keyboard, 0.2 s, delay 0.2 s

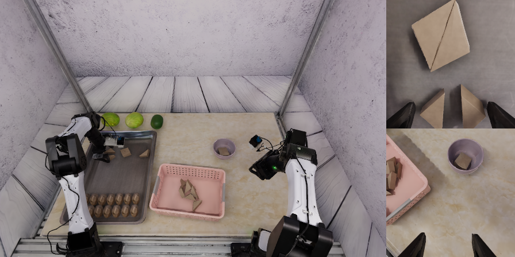R 238 697 429, -36 82 44, 78 1 63, 54. L -444 865 614, 18 98 0, 8 -1 -100, 85. Camera 887, -1 74 67, 100 2 0

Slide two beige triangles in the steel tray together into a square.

-
